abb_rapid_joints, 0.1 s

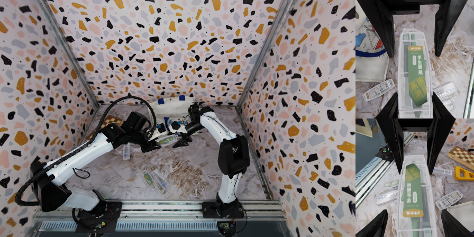R joints 20 106 93 -75 -61 -91, 278 -48 220, -29 82 -49, 93 35 5, 73. L joints -41 81 76 -47 17 23, 249 24 235, 26 -60 -76, -93 -36 -5, 41. Camera -148 -63 884, 65 -1 -76, 0 -100 2
T_ROB_R: MoveAbsJ [19.6,106.5,92.6,-75.5,-60.6,-91.4], vmax, fine, tool0;
T_ROB_R: g_MoveTo 73.0;
T_ROB_L: MoveAbsJ [-41.0,81.4,76.0,-47.1,16.5,23.5], vmax, fine, tool0;
T_ROB_L: g_MoveTo 41.0;

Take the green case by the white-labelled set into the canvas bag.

T_ROB_R: MoveAbsJ [19.4,106.8,94.1,-77.3,-60.1,-91.8], vmax, fine, tool0;
T_ROB_R: g_MoveTo 34.3;
T_ROB_L: MoveAbsJ [-41.1,81.4,76.0,-47.4,16.4,23.4], vmax, fine, tool0;
T_ROB_L: g_MoveTo 34.4;
